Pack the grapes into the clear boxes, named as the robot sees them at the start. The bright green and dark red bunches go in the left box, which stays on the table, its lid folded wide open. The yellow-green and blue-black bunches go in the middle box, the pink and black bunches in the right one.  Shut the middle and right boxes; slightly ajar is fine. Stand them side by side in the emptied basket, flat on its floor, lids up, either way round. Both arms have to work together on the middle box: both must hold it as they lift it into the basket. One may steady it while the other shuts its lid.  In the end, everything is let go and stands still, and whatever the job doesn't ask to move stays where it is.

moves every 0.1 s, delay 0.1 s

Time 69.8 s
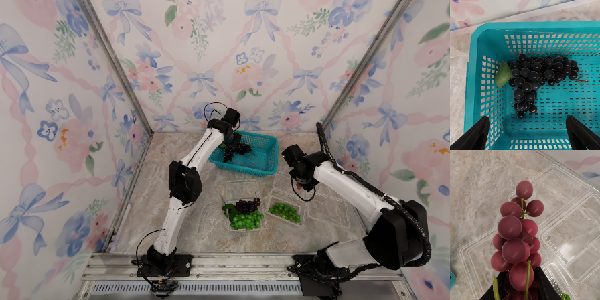C552 R596665333547585524546499411028 L510662393513585551597501475080

R533504471502532497500
R533504470502532497500
R532504469502532496500
R531504469502531496500
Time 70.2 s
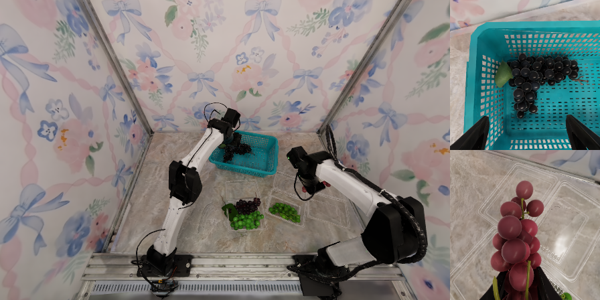C552 R604668327552585509518500402028 L510662393513585551597501475080

R522501475501522496500
R521500476501521497500
R519499477500519497500
R520500476500520497500
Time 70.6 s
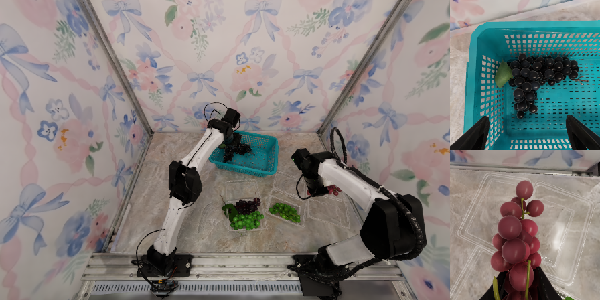C552 R609669323554584500499501400028 L510662393513585551597501475080

R515500478499515498500
R511500479499512498500
R510499480499511499500
R511499479498511499500
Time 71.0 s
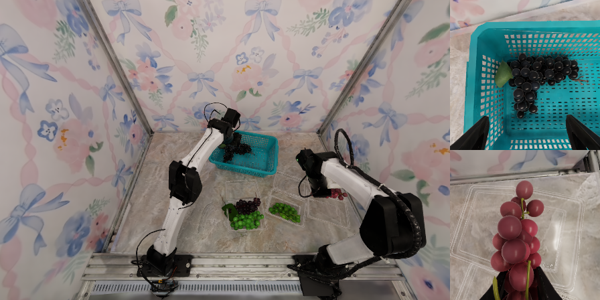C552 R613671321554584493484502401028 L510662393513585551597501475080

R511499479498512499500
R510500479497511499500
R509500479497511499500
R507499480497509499500
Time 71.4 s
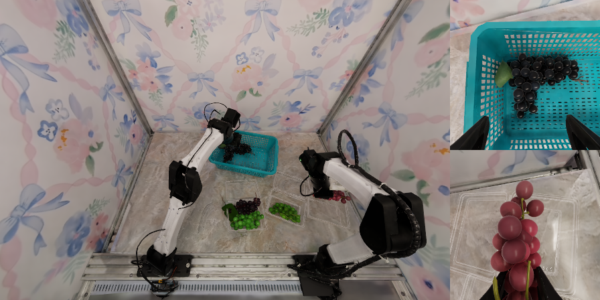C552 R616672319553584489475502403028 L510662393513585551597501475080

R505497482498507499500
R504496483498504499500
R503496484497503499500
R503496484497503499500
